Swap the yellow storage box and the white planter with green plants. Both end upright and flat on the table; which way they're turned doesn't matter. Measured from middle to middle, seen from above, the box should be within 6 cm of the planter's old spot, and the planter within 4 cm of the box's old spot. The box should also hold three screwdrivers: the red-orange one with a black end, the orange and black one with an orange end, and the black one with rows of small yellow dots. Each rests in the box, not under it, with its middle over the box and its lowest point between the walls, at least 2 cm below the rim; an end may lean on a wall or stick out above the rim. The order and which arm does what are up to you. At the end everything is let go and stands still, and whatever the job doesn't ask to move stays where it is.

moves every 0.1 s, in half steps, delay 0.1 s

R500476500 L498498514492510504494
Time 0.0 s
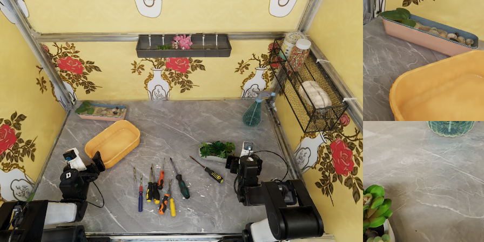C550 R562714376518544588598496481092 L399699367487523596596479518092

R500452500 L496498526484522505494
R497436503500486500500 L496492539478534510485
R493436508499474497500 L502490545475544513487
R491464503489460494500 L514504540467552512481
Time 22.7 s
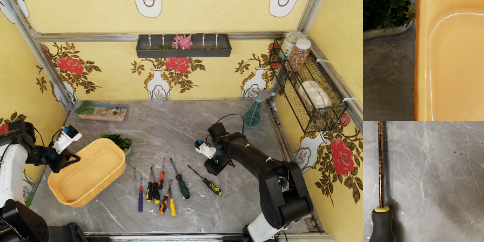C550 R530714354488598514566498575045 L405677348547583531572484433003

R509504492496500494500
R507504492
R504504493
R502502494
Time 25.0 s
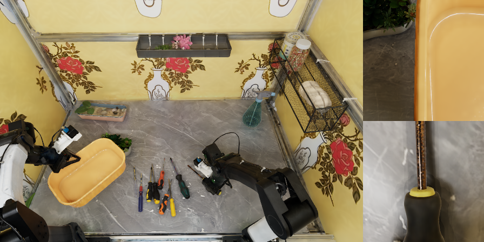C550 R529727340491599512571498571045 L405677348547583531572484433003

R496506501
R496506499
R497506497
R497506497
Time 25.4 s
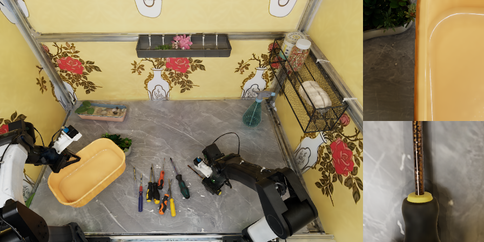C550 R529727340491599513571497570045 L405677348547583531572484433003

R499504497500500500460
R498502499500500500460
R500502500500500500476
R500500500500500500476
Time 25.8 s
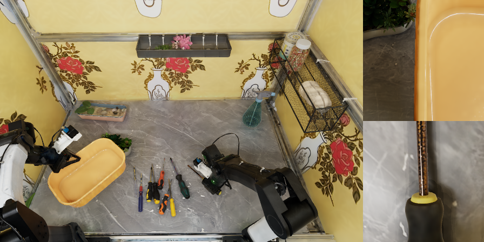C550 R529728340491599513571497570025 L405677348547583531572484433003

R500500500500500500476
R500488500
R500476500
R500452500
R499428502
R496400505
R496386505
R500390500
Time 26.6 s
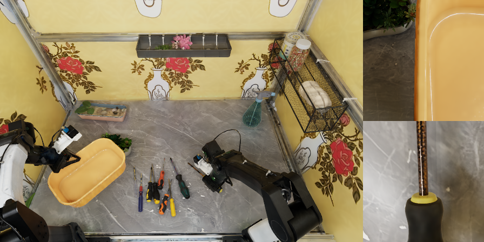C550 R528720341491599513571497570025 L405677348547583531572484433003

R505404491
R508436488
R509460486
R506476489
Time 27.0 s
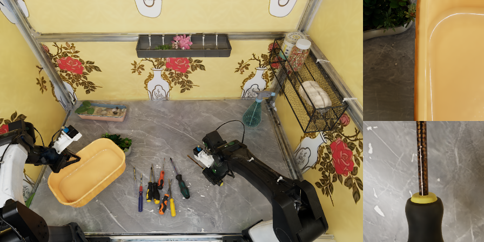C550 R528708341491599513571497570025 L405677348547583531572484433003

R503476497
R499476502
R499476504505500504490
R498478506505500504490
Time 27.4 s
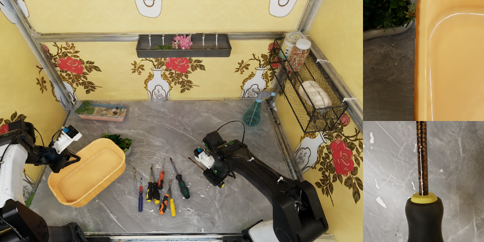C550 R529707340492599512571497570025 L405677348547583531572484433003

R499484504
R499492504
hold
hold
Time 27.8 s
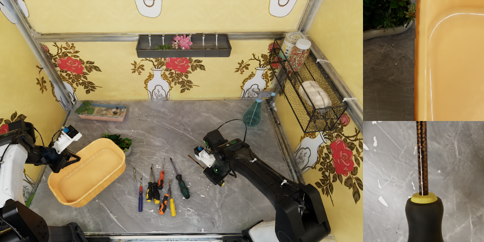C550 R529705340491599513571497570025 L405677348547583531572484433003

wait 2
R500494506499512502490 L522504509
R505484512499524502490 L545508517500498500498
R507476517500538500490 L568514524
R512474521498546499490 L578520525498492499498
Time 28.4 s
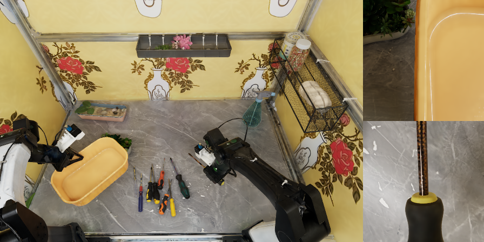C550 R528703341491599514575497567025 L409677350548582530571484431003

R517476520497552497490 L575518529499486502498
R521480519495556496490 L571518534501482504498
R524482518495556496490 L567516539503480505498
R524482518495558496490 L567516541503478505498
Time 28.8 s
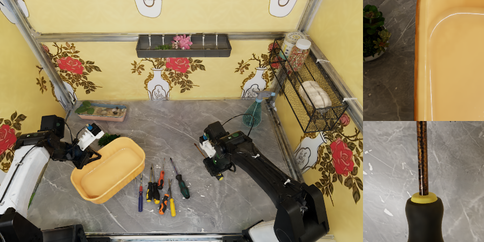C550 R528697345492598517588499548025 L424680353549583527569481431003

R523482520496558494490 L565514544505478504498
R521482519496558494490 L565514546505478504498
R523482520496558494490 L565516551505478504498
R525480519496558494490 L567520553505478504498
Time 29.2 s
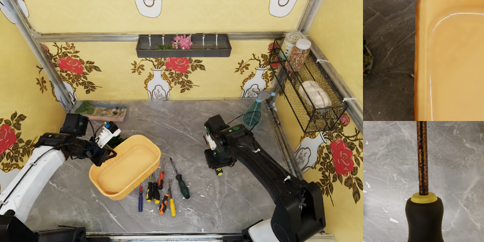C550 R528692349496598518597500524025 L437682356548583528572482433003

R527480519496558494490 L569520554507478504498
R525480519496558494490 L570514556510478503498
R525482519494558494490 L571508559512480502498
R525482519494558494490 L572500563513480500498
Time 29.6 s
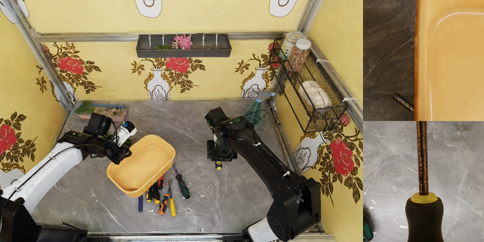C550 R529687353499598517600501498025 L450688360545585526574481436003

R527482519494558492490 L574490568517480499498
R528482518494558492490 L578486570518480497498
R529484516494556492490 L581488567518482497498
R529484516494556492490 L582490565517482499498
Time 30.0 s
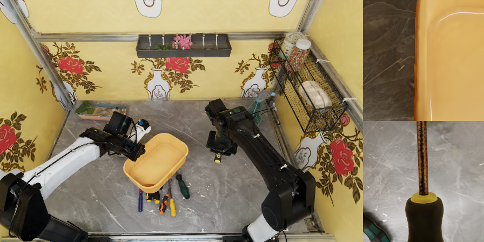C550 R530682358503599516596501473025 L462691365543586527577481439003

R525494508494540492490 L582490565517482499498
R520504502494526492490 L583490563518482497498
R518512495495514490490 L583488563518482497498
R517512499497510491490 L583490563516482497498
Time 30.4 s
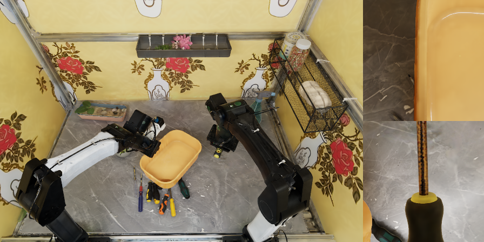C550 R531679360505599514590502457025 L476693370541587529579482441003

R514512502497506491490 L585490561516482497498
R514512502499506491490 L585490561516482497498
R512512502498504493490 L584492557516484497498
R508508501 L583492556516484497498
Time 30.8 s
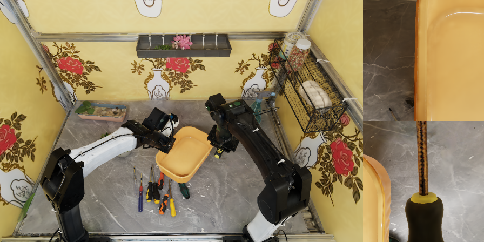C550 R532680361508599514589499454025 L489695377540586531581483444003

R506508500 L581494554513484498498
R504508499 L580496551513484498498
R503506499 L581500548511484499498
R501504498 L578502544510484501498
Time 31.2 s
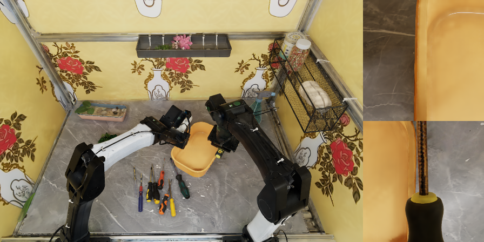C550 R533680361510599514588498453025 L503697383540585534582483446003

L575512541510486501498
L569522539510486501498
L541518528508488502498
L530528524508488502498
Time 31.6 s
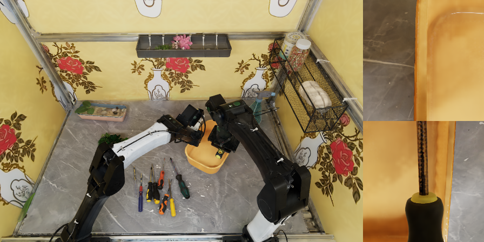C550 R534681361510599513588497453025 L516700388540585535583483447003

L520530521508490502498
L523528526511490499498
L522518524513492498498
L518514521513492498498
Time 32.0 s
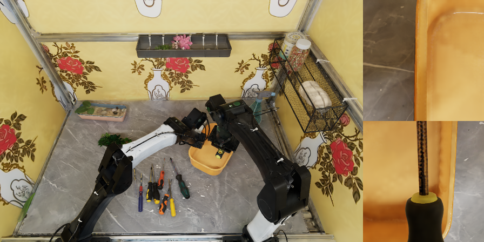C550 R534681361510599513588497453025 L518708388537587533585484449003

L518506523516492495498
L518508523516494495498
L514516521514494496498
L511518518513494498498
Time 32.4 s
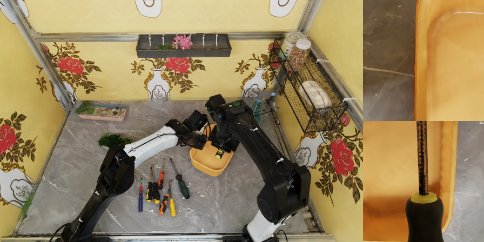C550 R534681361510599513588497453025 L519710389537586534585483449003

L511518518513494498498
L511522518513494498498
L511520516513494500498
L511514516513494498498
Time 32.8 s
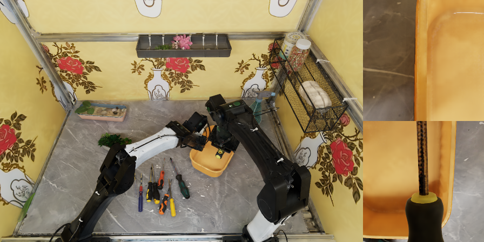C550 R534681361510599513588497453025 L520713389538586534584483449003

L510508516513494500498
L510504516513494500498
L510500516513494498498
L509500518513494498498
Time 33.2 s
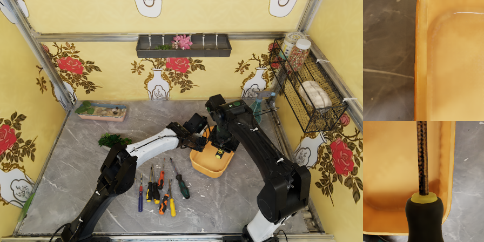C550 R534681361510599513588497453025 L520714389537586534584483449003

L510500516513494498498
L508500513511494499498
L505500512507494498498
L501500509
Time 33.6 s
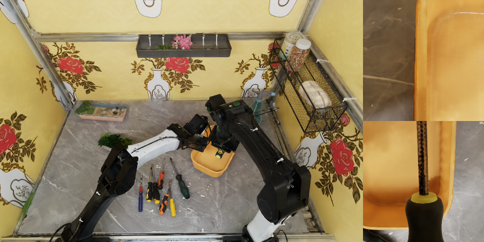C550 R534681361510599513588497453025 L521714390537584539585485450003

L498502506
hold
L497504501
hold
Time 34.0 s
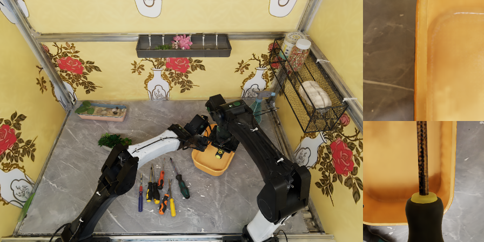C550 R533681361510599513588498453025 L521713391537583541586486451003

hold
hold
L501496498
L501496498
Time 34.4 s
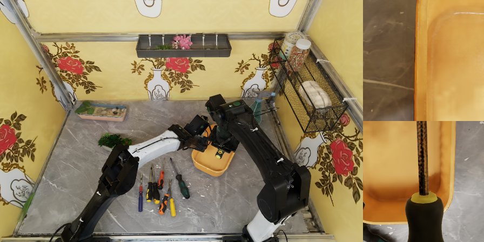C550 R533681361510599513588498453025 L521714391537584540586486451003

L501496498
L501496498
L501502498
L501510498
L500508500500502500530
L500508500500500500530
L499510497499500502521
L497512497
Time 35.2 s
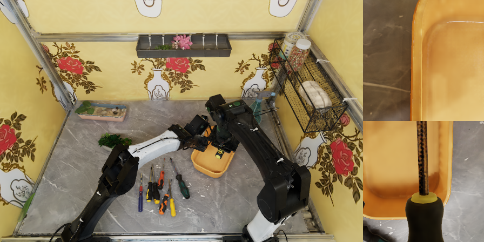C550 R533681361510599513588498453025 L522714392538583541586485451031

L495514496
L495512496
L488490486
L480470477
L465448465
L455416458
